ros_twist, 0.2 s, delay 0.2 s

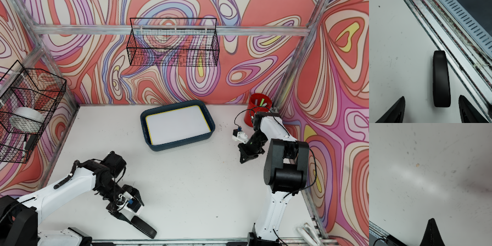R 337 -304 71, -13 29 -95, 37 -87 -31, 0. L 118 128 83, -30 -57 -77, -85 52 -5, 67. Camera -140 -53 883, 65 0 -76, 0 -100 0

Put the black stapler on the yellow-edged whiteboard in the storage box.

right_twist: {linear: {x: 0.000, y: 0.000, z: 0.000}, angular: {x: 0.00, y: 0.00, z: 0.00}}
right_gripper: {position: 0.000}
left_twist: {linear: {x: -0.002, y: -0.001, z: 0.002}, angular: {x: -0.01, y: 0.03, z: 0.00}}
left_gripper: {position: 0.068}
